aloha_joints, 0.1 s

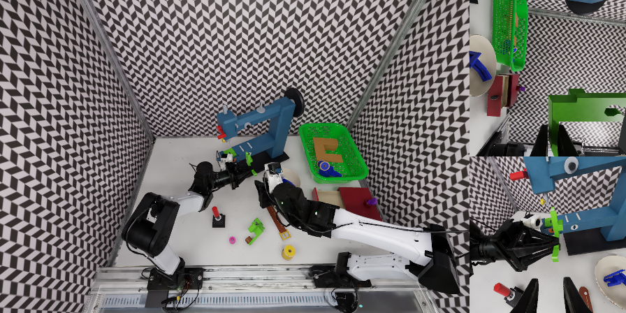R joints 62 69 53 -8 32 23, 256 -14 269, 83 42 -37, 40 -90 -15, 29. L joints -25 94 41 55 46 -97, 336 19 234, 33 -94 2, 10 5 99, 8. Camera -120 72 884, 63 1 -78, -1 -100 -2
[-0.430, 1.640, 0.711, 0.952, 0.810, -1.686, 0.09, 1.089, 1.208, 0.922, -0.144, 0.564, 0.403, 0.32]

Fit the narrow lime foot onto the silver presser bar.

[-0.430, 1.640, 0.711, 0.952, 0.810, -1.686, 0.00, 1.143, 1.263, 0.914, -0.087, 0.746, 0.328, 0.32]
